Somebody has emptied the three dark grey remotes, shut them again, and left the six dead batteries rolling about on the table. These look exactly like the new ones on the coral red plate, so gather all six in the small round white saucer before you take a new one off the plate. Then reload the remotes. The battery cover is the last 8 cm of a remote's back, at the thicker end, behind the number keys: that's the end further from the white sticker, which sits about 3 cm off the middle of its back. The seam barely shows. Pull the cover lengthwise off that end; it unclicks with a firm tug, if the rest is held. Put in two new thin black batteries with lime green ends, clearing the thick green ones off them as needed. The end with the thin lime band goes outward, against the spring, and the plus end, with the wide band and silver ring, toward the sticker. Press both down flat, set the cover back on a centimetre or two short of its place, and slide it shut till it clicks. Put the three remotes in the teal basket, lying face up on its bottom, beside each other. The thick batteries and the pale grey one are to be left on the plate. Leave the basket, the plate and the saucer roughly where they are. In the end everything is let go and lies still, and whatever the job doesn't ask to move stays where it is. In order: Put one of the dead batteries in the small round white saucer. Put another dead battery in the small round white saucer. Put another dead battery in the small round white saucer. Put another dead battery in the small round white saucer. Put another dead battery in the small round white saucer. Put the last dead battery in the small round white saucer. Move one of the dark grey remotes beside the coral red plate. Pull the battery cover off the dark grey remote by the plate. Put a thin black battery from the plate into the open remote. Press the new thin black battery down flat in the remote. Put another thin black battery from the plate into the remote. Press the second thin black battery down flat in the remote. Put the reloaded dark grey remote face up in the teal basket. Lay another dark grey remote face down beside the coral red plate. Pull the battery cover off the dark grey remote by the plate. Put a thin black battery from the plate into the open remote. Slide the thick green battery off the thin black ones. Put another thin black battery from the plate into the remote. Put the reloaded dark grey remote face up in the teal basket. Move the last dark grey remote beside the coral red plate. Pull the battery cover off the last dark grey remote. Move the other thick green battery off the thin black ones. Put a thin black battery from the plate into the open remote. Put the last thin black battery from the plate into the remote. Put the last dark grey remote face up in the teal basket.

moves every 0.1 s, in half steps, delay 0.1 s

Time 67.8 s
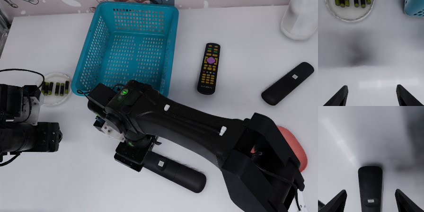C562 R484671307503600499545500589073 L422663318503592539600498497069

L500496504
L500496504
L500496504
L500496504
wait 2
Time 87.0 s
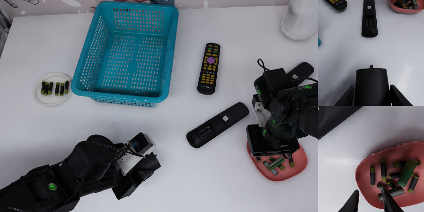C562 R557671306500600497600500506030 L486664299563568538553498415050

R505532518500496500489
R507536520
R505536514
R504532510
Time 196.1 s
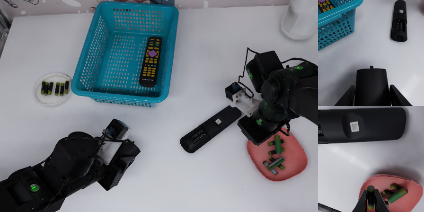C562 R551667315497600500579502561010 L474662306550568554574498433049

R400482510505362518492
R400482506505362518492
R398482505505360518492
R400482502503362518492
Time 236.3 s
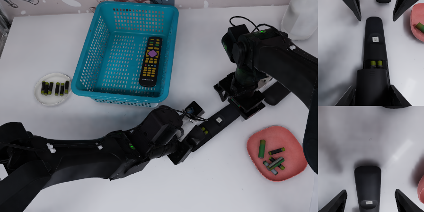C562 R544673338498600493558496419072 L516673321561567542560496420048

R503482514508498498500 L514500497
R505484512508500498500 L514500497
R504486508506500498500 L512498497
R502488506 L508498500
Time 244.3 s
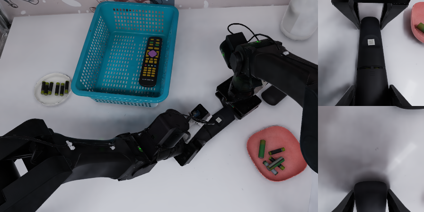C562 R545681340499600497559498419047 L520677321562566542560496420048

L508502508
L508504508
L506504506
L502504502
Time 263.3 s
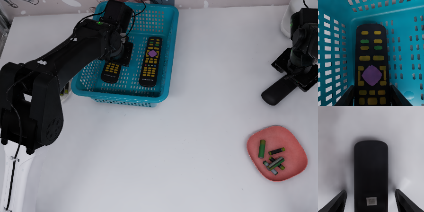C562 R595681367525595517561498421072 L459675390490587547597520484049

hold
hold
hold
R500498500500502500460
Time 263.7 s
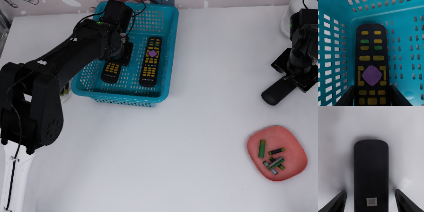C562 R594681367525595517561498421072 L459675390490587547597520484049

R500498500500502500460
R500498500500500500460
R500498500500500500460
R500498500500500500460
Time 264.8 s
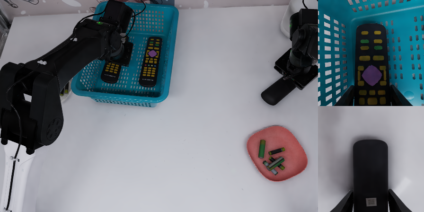C562 R594681367525595517560498420049 L459675390490587547597520484049

R475416487 L500500500500500500506
R449392474
R406406446 L498484500
R379418427508502498490 L498470500
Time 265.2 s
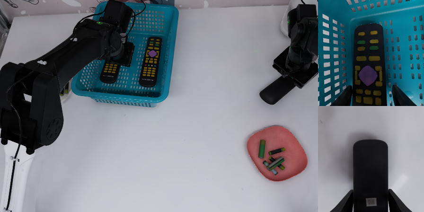C562 R589675364524596514561496421049 L460675390490588547597520484056

R366446410508504498490 L501444488502502500500
R370468410506508496490 L509416480504504498500
R376476413506512496490 L521392439510514492500
R380476419508514496490 L534368402513522487500
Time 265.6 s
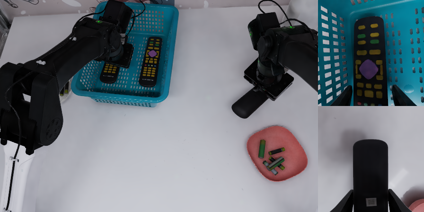C562 R565670350523596515565496424049 L459674387489589544596520482056

R382472417510516496490 L551360376517530483500
R382470415510516496490 L565356383525532477500
R390482417510516496490 L565372385525534477515
R398496418508516496490 L559388381521532477515
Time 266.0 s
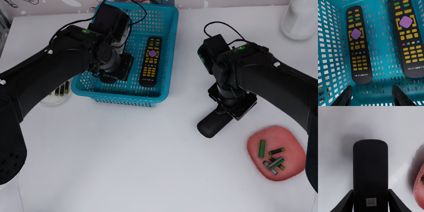C562 R540669337523596516564497424049 L465657365501589546594515470059

R437524439508516496490 L561410375521534477509
R468548461506516496490 L564426369519536475500
R499554484506514494490 L566460363519540473500
R512550503506512494490 L568482365521542471500
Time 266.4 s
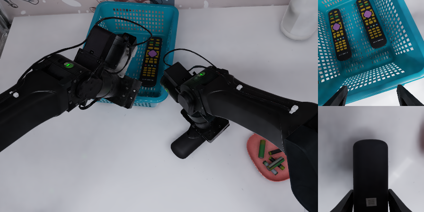C562 R526674326524596516563497422049 L473647342518585550588509454070

R512528509508508496490 L568514373521544471500
R513510511508506496490 L573532385523544469500
R513500511506504496490 L574544405525540467500
R514498509506504494490 L574548415524538465500
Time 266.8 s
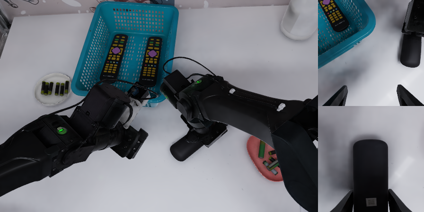C562 R526679326524596516560498420049 L480657316536582545576503435070

R516498507504502494490 L573532437524532463500
R516498507504502494490 L572514453524526463500
R514498503502502494490 L565488475524518463500
R510500502 L558480487521514467500
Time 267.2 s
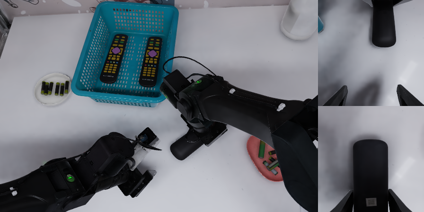C562 R526679326525595517559499420049 L486671301550577540563500422070

R508500500 L542474502515506475500
R506502498 L532470509511502479500
R504502498 L525468511509502484500
R504502496 L518474507507500488500
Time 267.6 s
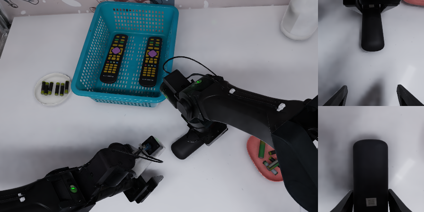C562 R527679327526595518559499420049 L490671300557571542560500420070

R502502496 L516478505506500490500
R502502496 L514480503506500490500
R502502498 L510484504504500492500
R502500498 L506488504504500494500
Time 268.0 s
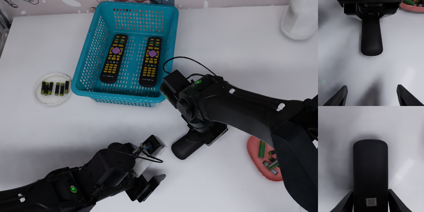C562 R527679327527595518559498420049 L492669300559568543559499419070

L504492502
L502494500
L500496500
hold
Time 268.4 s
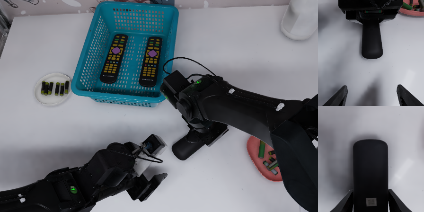C562 R527679326527595517559498420049 L492668301560567544559499419071

R500504500
R498510500
R498514500
R498512502
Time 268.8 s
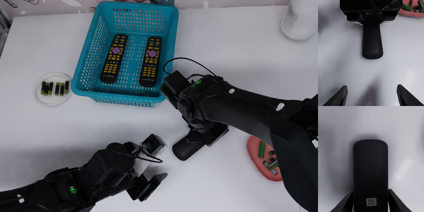C562 R528680326528595517559497419049 L492668301561566544559499419071

R496508504
R494504506
R494504506
R494504506
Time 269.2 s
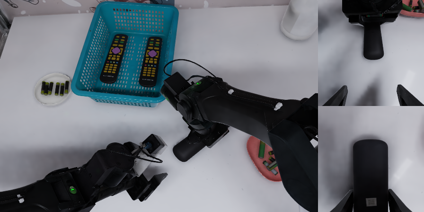C562 R528681326528595516559496419049 L492668301561566544559499419071

R494504504
R496502502
hold
hold
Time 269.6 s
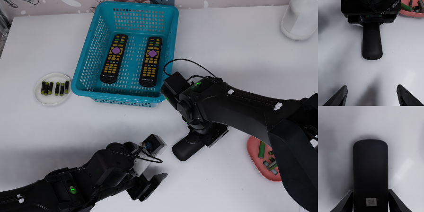C562 R528681326527595517559497419049 L492668301561566544559499419071

R498502502502500502524
R498502502502500502524
R498502500500500502521
hold
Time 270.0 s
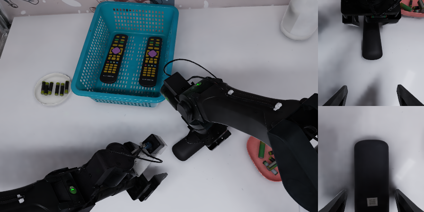C562 R527681327527595518559499419071 L492668301561566544559499419071

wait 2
R502480496
R502460496
R510432504494500506500 L519500513
R517406511491500514500 L537500526
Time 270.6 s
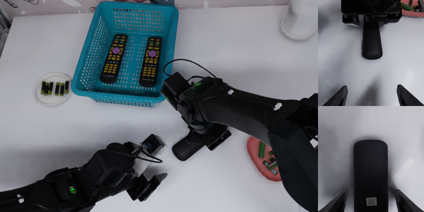C562 R528681326527595517559497419071 L492668300561566544559499419071

R533414529483498531500 L570500551
R546434536474496541500 L599490570
R543464526470492543500 L603484576504500494500
R529482517470488541500 L595482570504500492500
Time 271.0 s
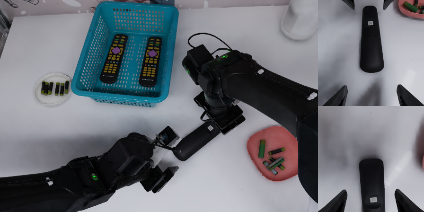C562 R535671333515599509554499416071 L502670307559569542559499419071

R504500502477484531500 L568488553504500494500
R488512495485484521500 L552494540
R482510493491486512500 L529498523
R486502495494490506500 L519498515
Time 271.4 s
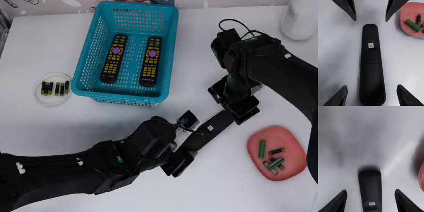C562 R540671335501600499556499417071 L512668314560567543559499420071

R488500497496492504500 L511500512
R490498498498494504500 L511500512
R492496498498494504500 L511500512
R492496498498494502500 L510500510
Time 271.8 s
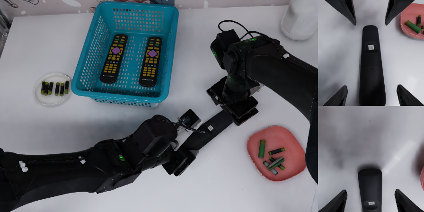C562 R539672335500600498557498418071 L512668315560567544559499420071

R492496498 L510500508
R496496500 L506500504
R496496502 L504500504
R496496502
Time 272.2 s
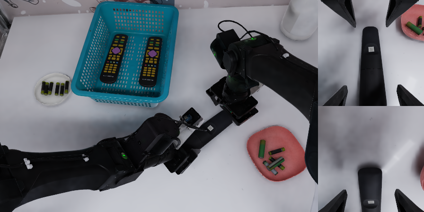C562 R539671334499600497558498419071 L513669315560567543559499420071

L502498502
L502496502
L502496502
L502496500
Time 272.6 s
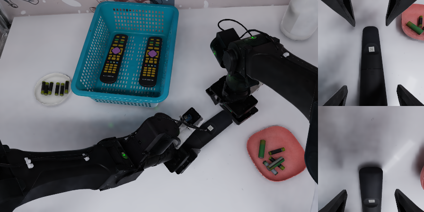C562 R539671335499600497559498419071 L513669316560567543559499419071

hold
hold
R500516500 L504512502
R500528500 L508522502500496500500
R500536500 L508528502
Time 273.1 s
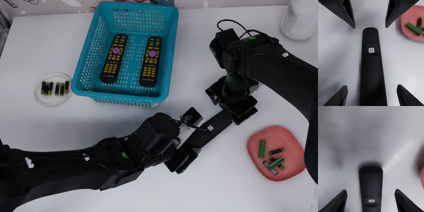C562 R538671335499600497559498419071 L514669316561566544559499419071

R500538498 L504528500
R500536500 L504520502
R500530502 L502518500
R500528502 L498522498
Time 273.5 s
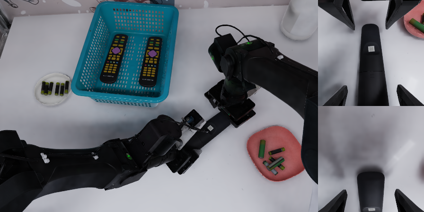C562 R538676334499600496559497419071 L515673317561567543559499419071

R500528500 L496524496
R502530498 L494528494
R502526498 L492528492
R502520498 L490526492
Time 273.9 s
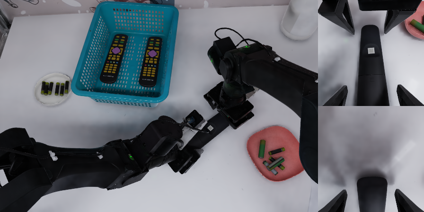C562 R538679335499600497559498419071 L516674317562565544559499419071

R502512498 L488522491496496504500
R502510498 L488520491496496504500
R502510496 L486520491496496504500
R502508496 L486520491496496504500
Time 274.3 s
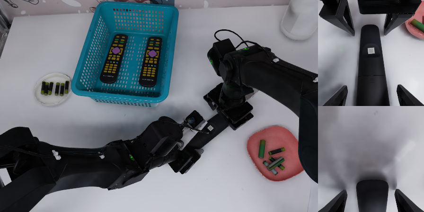C562 R538680335499600497559498419071 L516675317562565544559499419071

R502504498 L488518491496496504500
L492512494
L496504498
L498502500
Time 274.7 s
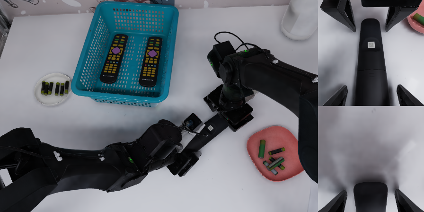C562 R538681334499600497559498419071 L515677316560566544560499420071

hold
hold
hold
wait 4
R500498500500498500460 L498502498500500500460
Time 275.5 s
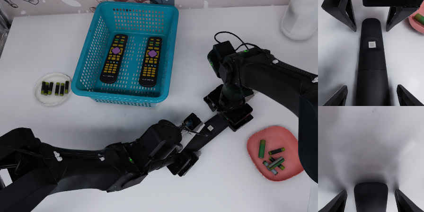C562 R538681334499600497559498419071 L515677316560567544561499421071

R500498500500498500460 L500502498500500500460
R500498500500498500460 L500502498500500500460
R500498500500500500460 L500500498500500500460
R500498500500500500460 L500500500500500500460
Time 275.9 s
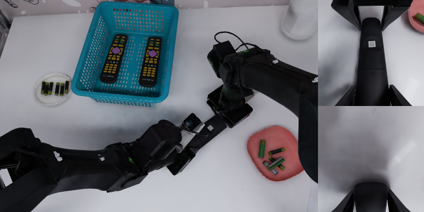C562 R538681334499600497559498419047 L515677316560567544561499421048

R500498500500500500460 L500502500500500500460
L500500500
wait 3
L500500500500502500514
L500500498500502500511
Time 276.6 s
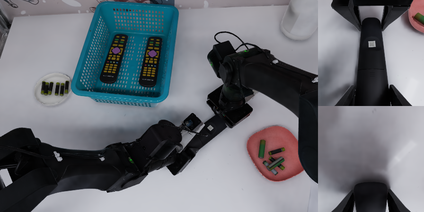C562 R538681334499600497559498419047 L515677316560567544561498421048

L500500498500502500510
hold
hold
hold
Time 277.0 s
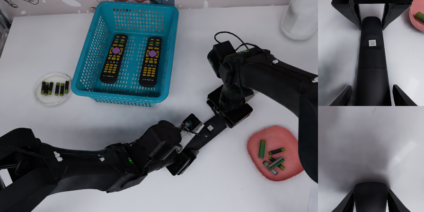C562 R538681334499600497559498419047 L514677316559567545561499421058

L502500500
L502502502
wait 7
L502496502
L502496502
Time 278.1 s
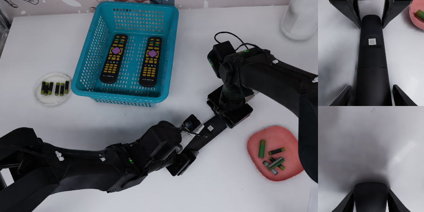C562 R538681334499600496559498419047 L514678316559567544561499420058

hold
L500498502500498500460
L500500500500498500460
L500498502500498500460
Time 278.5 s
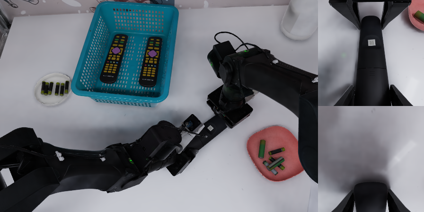C562 R538681334499600497559498419047 L514678316560567544560499420050

L500500502500498500460
L500500502500498500460
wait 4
R504506506504500496490 L496500496
R510512510508500494490 L490502494498500502490
R515516513510498490490 L483502489496500504490
R519518515509498488490 L475502483496500506490
R525518517509500486490 L469504477494500506490
R531520521511500485490 L461504472494500508490
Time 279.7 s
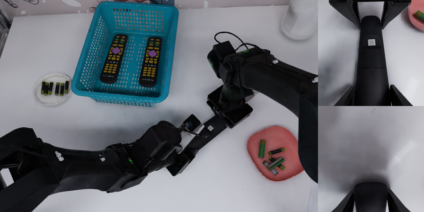C562 R538681334499600497559498419047 L514678316560567544560499420050

R535522524513500483490 L459504468494500508490
R539524528513498481490 L457506468494500508490
R537524528513498481490 L457506468494500508490
R539524528513498481490 L457506468494500506490
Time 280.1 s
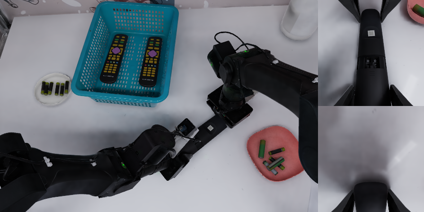C562 R538681334499600497559498420047 L510678313559568543560499420050

R539524528511500481490 L461506470496498506490
R541524526511500481490 L463504472496498504490
R539522526509502484490 L469504477
R539522524507502486490 L473504481498500502490
